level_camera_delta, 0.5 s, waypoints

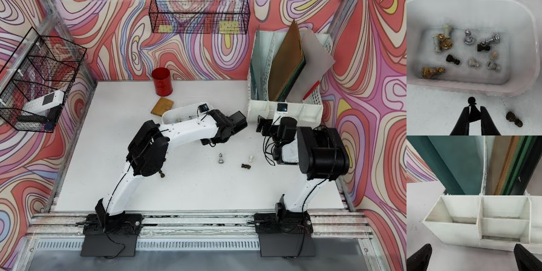R 277 782 610, -6 32 94, 99 11 3, 90. L 3 789 542, -29 77 58, 91 2 42, 15. Camera 879, -1 83 56, 100 1 0

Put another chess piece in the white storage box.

R500500500 L439505595488495489494
